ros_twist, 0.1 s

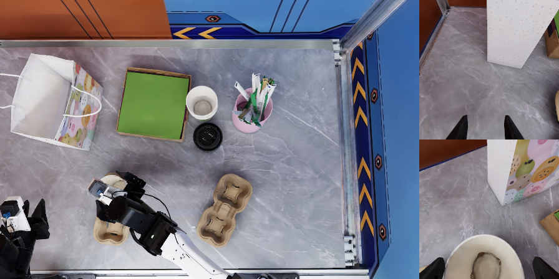R 292 135 139, 45 67 -59, 83 -56 1, 92. L 248 336 152, 81 5 -58, 7 -100 0, 38. Camera 288 -137 1152, 14 0 -99, -1 -100 0

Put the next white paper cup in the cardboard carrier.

right_twist: {linear: {x: 0.105, y: -0.176, z: 0.011}, angular: {x: -0.03, y: 0.00, z: -0.71}}
right_gripper: {position: 0.093}
left_twist: {linear: {x: 0.000, y: 0.000, z: 0.000}, angular: {x: 0.00, y: 0.00, z: 0.00}}
left_gripper: {position: 0.038}
